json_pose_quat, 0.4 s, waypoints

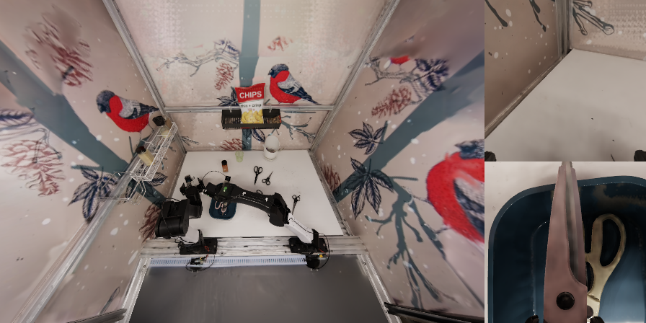R 263 176 104, 49 12 -86, -15 -96 -22, 31. L 354 396 117, 88 43 -20, 43 -90 -3, 86. Camera -120 59 894, 64 0 -77, -1 -100 -1
{"right": {"position": [0.263, 0.176, 0.104], "rotation": [0.088, -0.960, 0.099, -0.246], "gripper": 0.031}, "left": {"position": [0.354, 0.396, 0.117], "rotation": [0.152, -0.758, -0.161, -0.614], "gripper": 0.086}}

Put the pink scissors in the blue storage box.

{"right": {"position": [0.261, 0.170, 0.044], "rotation": [0.020, -0.971, 0.089, -0.221], "gripper": 0.000}}
